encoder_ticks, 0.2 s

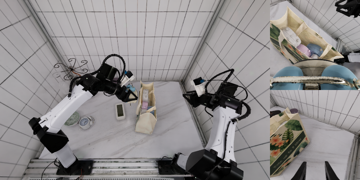R joints -34 77 82 -58 -51 -44, 328 -367 313, 74 44 -51, 49 -87 -2, 32. L joints -37 104 117 -60 35 -1, 307 -45 331, 9 -80 -60, -79 -42 45, 84. Camera -54 -59 800, 65 0 -76, 0 -100 0
1665,2920,2982,1385,1468,1542,32,1623,3236,3377,1367,2452,2033,84

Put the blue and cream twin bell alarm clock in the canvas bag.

1665,2920,2982,1385,1468,1542,33,1609,3302,3453,1464,2522,2169,78
